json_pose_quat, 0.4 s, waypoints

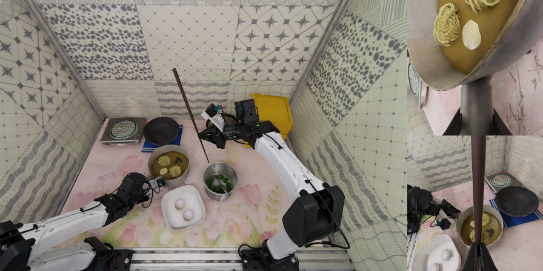R 361 -55 300, 17 91 -39, 96 -24 -16, 6. L 281 203 57, 72 -1 -70, -66 -33 -67, 30. Camera -46 -58 800, 63 -1 -78, 0 -100 1
{"right": {"position": [0.361, -0.055, 0.300], "rotation": [0.390, -0.684, -0.476, -0.392], "gripper": 0.006}, "left": {"position": [0.281, 0.203, 0.057], "rotation": [0.219, -0.751, 0.535, -0.321], "gripper": 0.030}}

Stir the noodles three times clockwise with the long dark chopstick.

{"right": {"position": [0.328, -0.116, 0.294], "rotation": [0.326, -0.757, -0.466, -0.322], "gripper": 0.000}, "left": {"position": [0.290, 0.197, 0.068], "rotation": [0.220, -0.746, 0.523, -0.349], "gripper": 0.000}}
